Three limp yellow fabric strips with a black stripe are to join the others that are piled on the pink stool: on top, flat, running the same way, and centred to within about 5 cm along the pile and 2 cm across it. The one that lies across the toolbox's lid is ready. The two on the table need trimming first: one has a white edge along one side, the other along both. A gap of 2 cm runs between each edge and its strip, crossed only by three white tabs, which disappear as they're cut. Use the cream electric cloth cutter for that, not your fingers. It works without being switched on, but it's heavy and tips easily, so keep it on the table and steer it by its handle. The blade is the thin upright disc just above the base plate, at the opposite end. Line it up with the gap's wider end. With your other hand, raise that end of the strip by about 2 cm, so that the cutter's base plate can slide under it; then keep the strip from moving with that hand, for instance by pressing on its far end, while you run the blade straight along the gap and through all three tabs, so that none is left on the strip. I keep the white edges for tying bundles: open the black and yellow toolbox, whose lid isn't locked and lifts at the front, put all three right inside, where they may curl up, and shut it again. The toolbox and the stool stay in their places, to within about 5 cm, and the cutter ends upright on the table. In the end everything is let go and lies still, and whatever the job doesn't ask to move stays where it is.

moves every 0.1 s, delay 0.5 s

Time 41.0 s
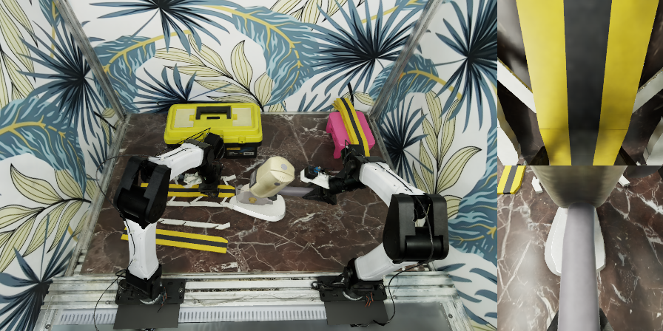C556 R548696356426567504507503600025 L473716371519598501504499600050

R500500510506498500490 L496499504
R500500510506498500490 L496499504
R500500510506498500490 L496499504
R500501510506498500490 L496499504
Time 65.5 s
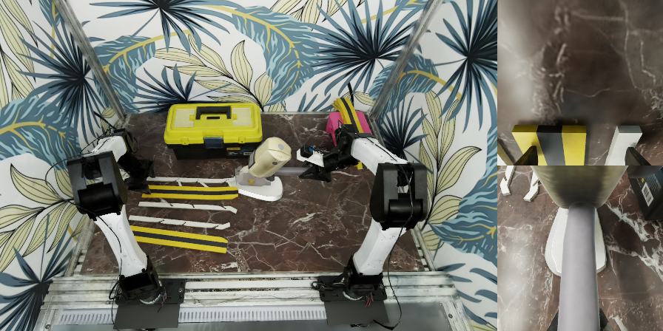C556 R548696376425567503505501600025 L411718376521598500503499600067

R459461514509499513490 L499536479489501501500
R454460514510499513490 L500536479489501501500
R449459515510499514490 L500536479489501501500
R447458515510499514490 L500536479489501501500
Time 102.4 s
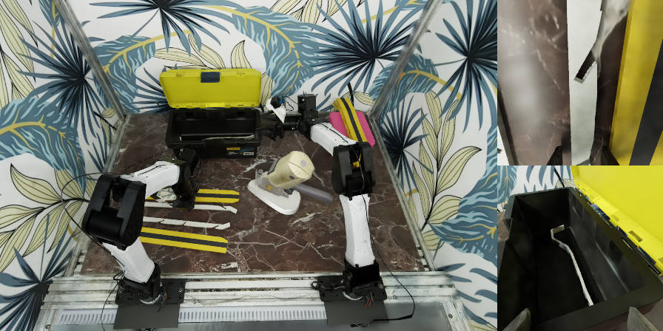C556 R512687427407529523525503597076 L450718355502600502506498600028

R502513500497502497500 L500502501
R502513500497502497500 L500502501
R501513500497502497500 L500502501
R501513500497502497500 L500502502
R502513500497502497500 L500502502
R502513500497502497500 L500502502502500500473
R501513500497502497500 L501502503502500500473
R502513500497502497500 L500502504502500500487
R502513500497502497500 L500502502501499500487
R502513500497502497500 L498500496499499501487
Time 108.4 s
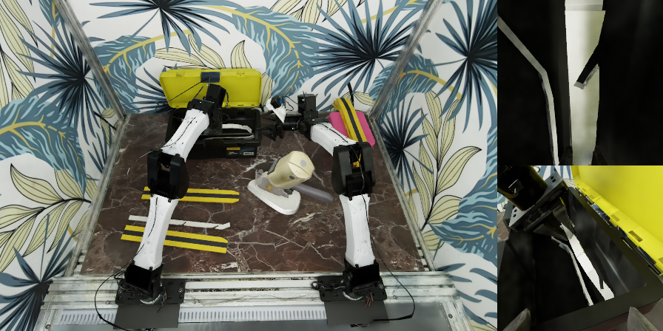C556 R512687427407529523525503597076 L469698433499585552498448585014

R502513500497502497500 L495465482501499502500
R501513500497502497500 L496446474502499501500
R501513500497502497500 L497429467
R501513500497502497500 L501423450499500498500
R501513500497502497500 L505430433492502497500
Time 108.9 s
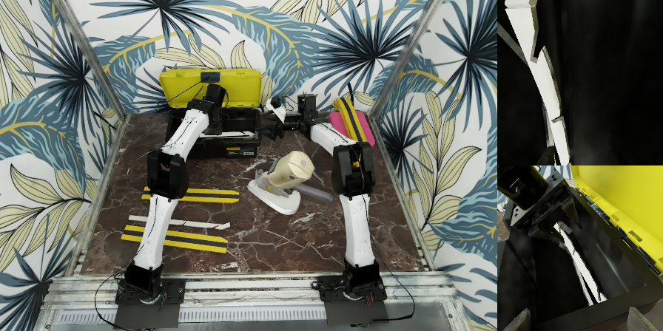C556 R512687427407529523525503597076 L468699434498585553497447584041

R501513500497502497500 L500452415483504497500
R501513500497502497500 L492473404476505498500
R502513500497502497500 L479495401470505499500
R502513500497502497500 L473505404469506499500
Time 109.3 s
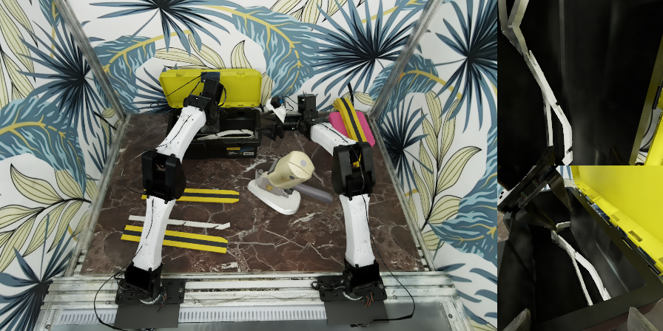C556 R512687427407529523525503597076 L466685429496583556496444583041

R501513500497502497500 L474515414475506498500
R501513500497502497500 L474522421481507497500
R502513500497502497500 L478529421486509497500
R501513500497502497500 L483532424490510497500
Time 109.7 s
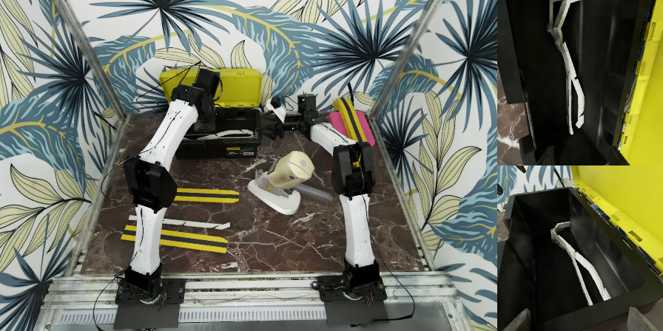C556 R512687427407529523525503597076 L465671408499589545497455589041

R502513500497502497500 L486531430491510497500
R502513500497502497500 L488530436492509497500
R501513500497502497500 L488529441492508498500
R501513500497502497500 L488530442492508498500
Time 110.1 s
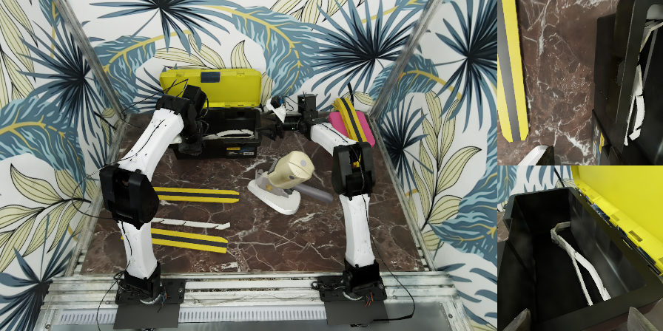C556 R512687427407529523525503597076 L455680383499597523499477597041

R501513500497502497500 L489532446493507498500
R502513500497502497500 L490535450495507497500
R501513500497502497500 L492535461500505497500
R501513500497502497500 L495534471505504496500
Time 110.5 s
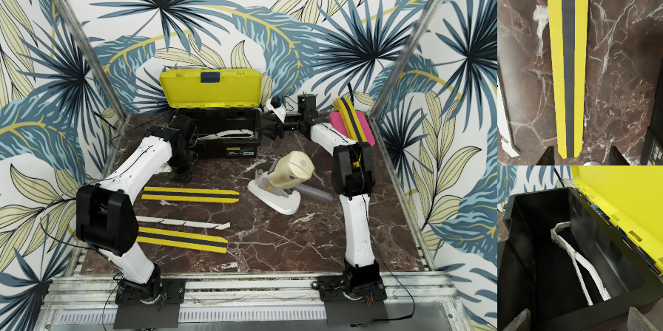C556 R512687427407529523525503597076 L450690366501599515504485599041

R502513500497502497500 L498529480507503495500
R501513500497502497500 L499527484506502496500
R501513500497502497500 L500523484498502498500
R501513500497502497500 L500521482490502500500
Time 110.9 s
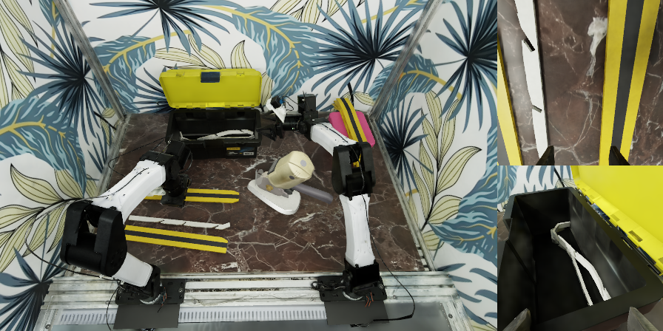C556 R512687427407529523525503597076 L445704349501600509509491599041

R501513500497502497500 L500518483487502501500
R501513500497502497500 L500518482486502501500
R501513500497502497500 L501510485489502500500
R501513500497502497500 L502505488492502499500
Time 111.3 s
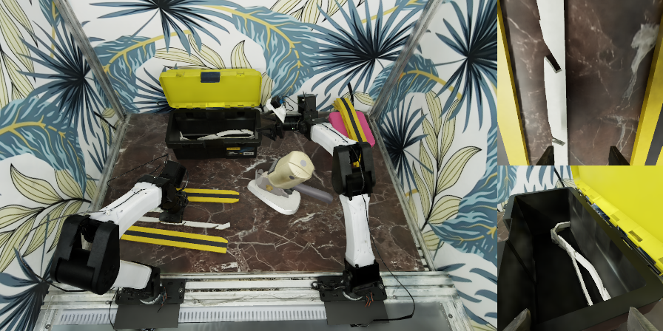C556 R512687427407529523525503597076 L444713344503599515509485598041

R502513500497502497500 L502503488493502499500
R501513500497502497500 L501502487494501499500
R501513500497502497500 L501502487494501499500
R501513500497502497500 L501502487495501499500
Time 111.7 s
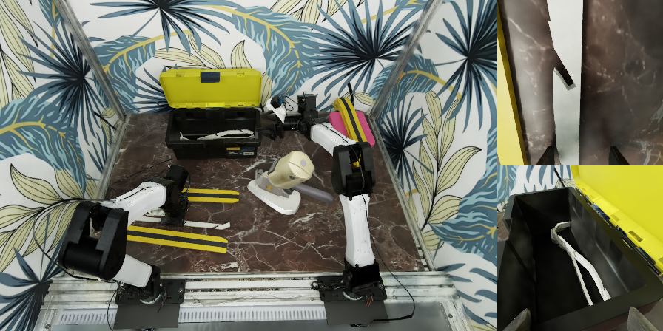C556 R512687427407529523525503597076 L443719343500600506509494599041

R502513500497502497500 L501502487495501499500
R502513500497502497500 L501502487495501499500
R502513500497502497500 L501502488495501499500
R501513500497502497500 L501502488495501499500
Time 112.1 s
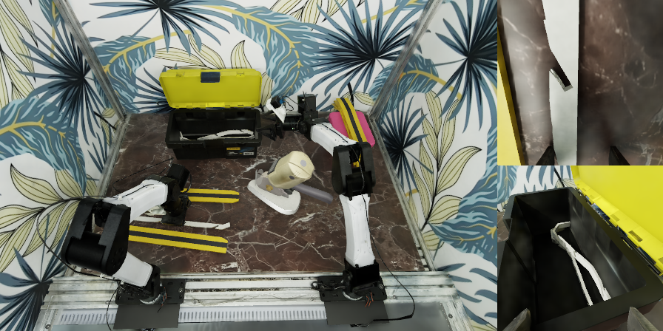C556 R512687427407529523525503597076 L443719343500600505510495599041

R501513500497502497500 L500502486495501499460
R502513500497502497500 L500502484495501499460
R501513500497502497500 L498502485495501501481
R502513500497502497500 L497502484495501501487
R502513500497502497500 L495500478492500502487
R501513500497502497500 L493497472489500503487
R501513500497502497500 L492471466487500503490
R501513500497502497500 L491445464486500504490
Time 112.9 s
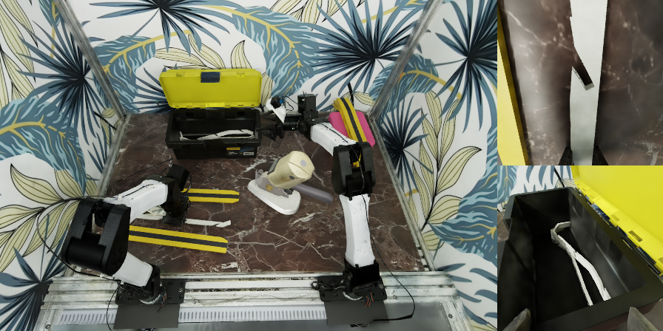C556 R512687427407529523525503597076 L444719342502600504510496599014

R502513500497502497500 L494420475491500503490
R501513500497502497500 L496408485495500502490
R501513500497502497500 L495409488497499502490
R502513500497502497500 L494413487496498503490
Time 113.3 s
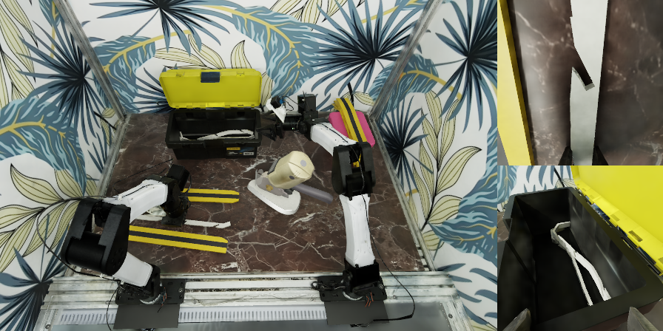C556 R512687427407529523525503597076 L443718338501600498510502599014

R501513500497502497500 L498421507503495503490
R501513500497502497500 L503427526510493503490
R502513500497502497500 L508440545514491503490
R501513500497502497500 L511449556517491503490
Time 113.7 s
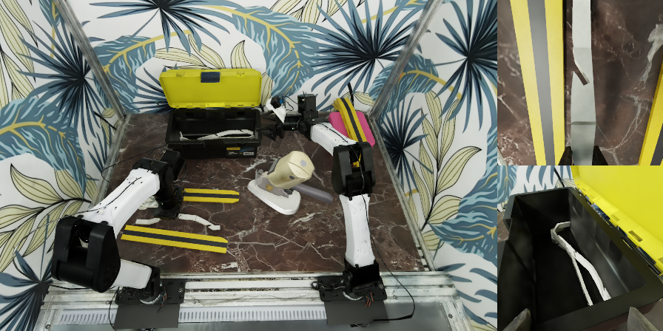C556 R512687427407529523525503597076 L444692339501600497510502599014

R501513500497502497500 L513452565520490502490
R502513500497502497500 L515450571524490501490
R502513500497502497500 L519454577527491501490
R502513500497502497500 L523459581528492500490
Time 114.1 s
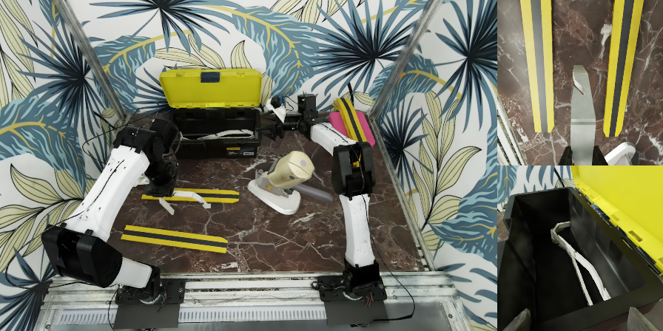C556 R512687427407529523525503597076 L446667349502600509506491599014

R501513500497502497500 L529472584529495500490
R501513500497502497500 L533480589531497500490
R501513500497502497500 L535491585529498501490
R502513500497502497500 L537495583528498500490
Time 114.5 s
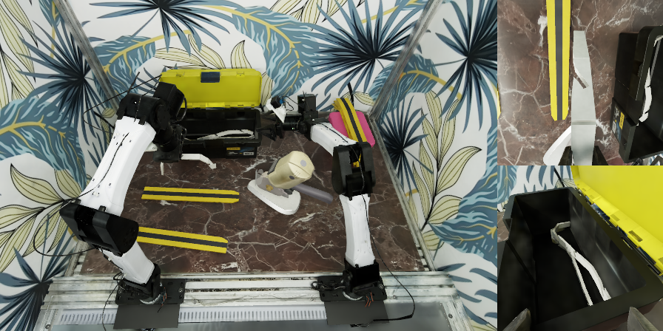C556 R512687427407529523525503597076 L450655369501596528499472596014

R502513500497502497500 L533513569518499498490
R501513500497502497500 L529529555508501496490
R501513500497502497500 L520538548504501497490
R502513500497502497500 L514540547504502497490
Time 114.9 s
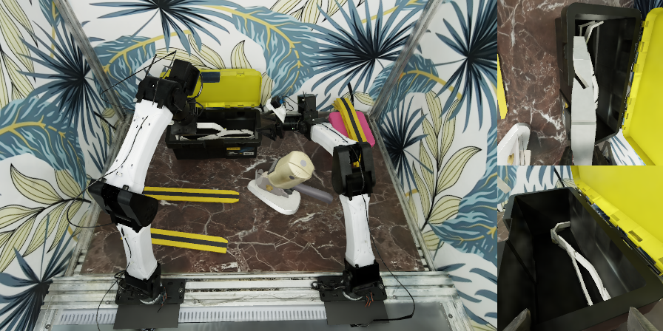C556 R512687427407529523525503597076 L460651396499586551498449586014

R502513500497502497500 L509540549506501497490
R501513500497502497500 L504539551507501497490
R501513500497502497500 L501545547505500498490
R502513500497502497500 L502551542503500498490
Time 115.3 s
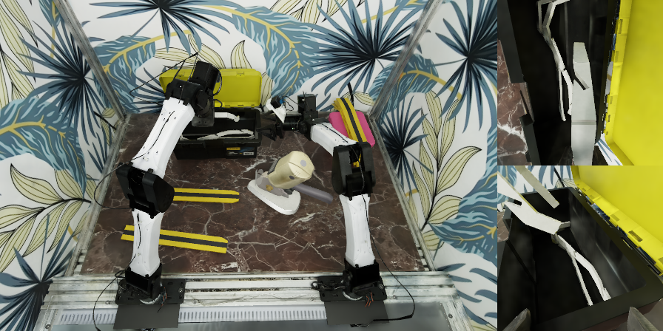C556 R512687427407529523525503597076 L469664414499583556499444583014

R501513500497502497500 L503539532503499499490
R501513500497502497500 L503525524504499499490
R501513500497502497500 L502509518505499499490
R502513500497502497500 L500500515506499499490
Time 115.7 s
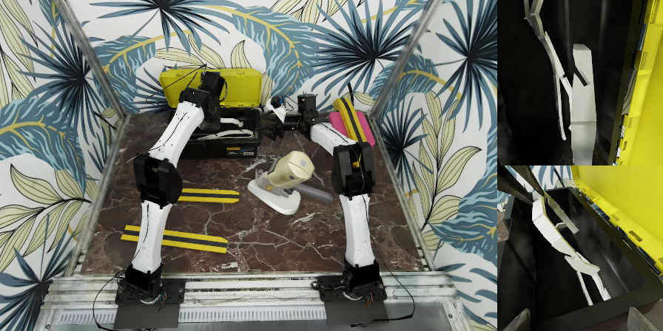C556 R512687427407529523525503597076 L469683425500585553499447585014

R501513500497502497500 L500495514506499499490
R501513500497502497500 L500495513506499499490
R502513500497502497500 L500495513506499499490
R501513500497502497500 L500493512506499499490
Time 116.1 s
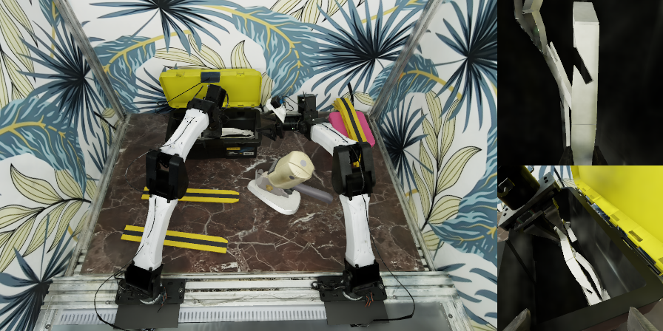C556 R512687427407529523525503597076 L469700429499588548499452588014

R501513500497502497500 L500493512506499499490
R502513500497502497500 L500493512506499499490
R501513500497502497500 L500494511505499499490
R501513500497502497500 L500495508504499500490
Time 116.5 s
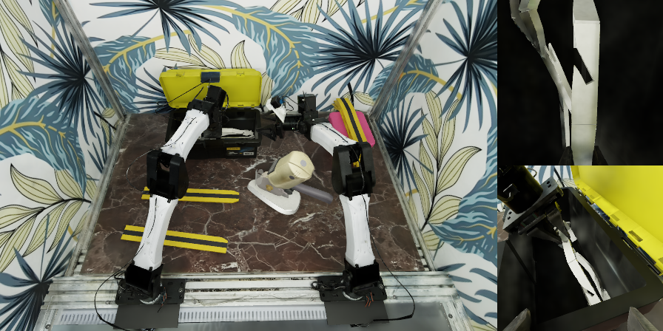C556 R512687427407529523525503597076 L469700430499588548498452588014

R502513500497502497500 L500496506
R502513500497502497500 L500495504
R501513500497502497500 L500495503
R501513500497502497500 L500495503
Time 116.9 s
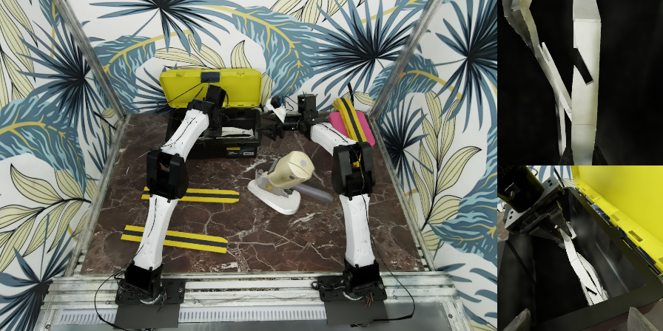C556 R512687427407529523525503597076 L469700431499587550498450587014

R502513500497502497500 L500495502
R502513500497502497500 L500496502
R501513500497502497500 L500497501
R502513500497502497500 L501497501
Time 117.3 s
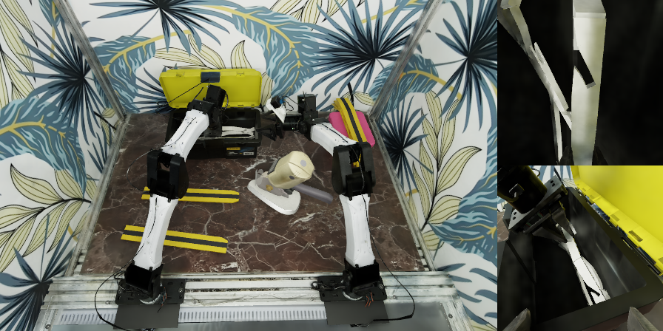C556 R512687427407529523525503597076 L468700432499586551498449586014

R501513500497502497500 L501497501
R502513500497502497500 L501498501
R502513500497502497500 L501498501
R502513500497502497500 L501498501
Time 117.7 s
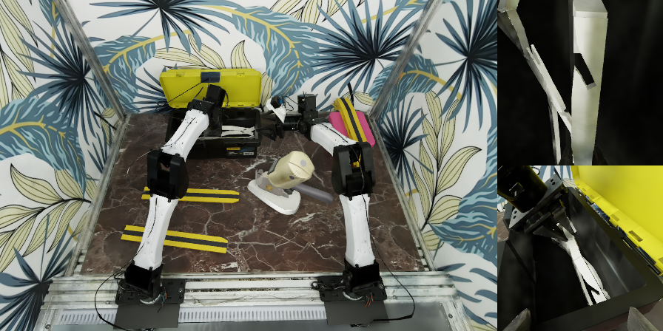C556 R512687427407529523525503597076 L468699432498586551498448586014

R501513500497502497500 L501498501
R501513500497502497500 L501498501
R501513500497502497500 L501498501
R502513500497502497500 L501498501
R501513500497502497500 L501498500
R502513500497502497500 L499499499500500500531
R501513500497502497500 L498500498499499501531
R501513500497502497500 L496482491500500502525
R502513500497502497500 L493468479499500504500
R502513500497502497500 L495447482505501504500
R501513500497502497500 L497424488512501503500
R502513500497502497500 L500407487525501502500
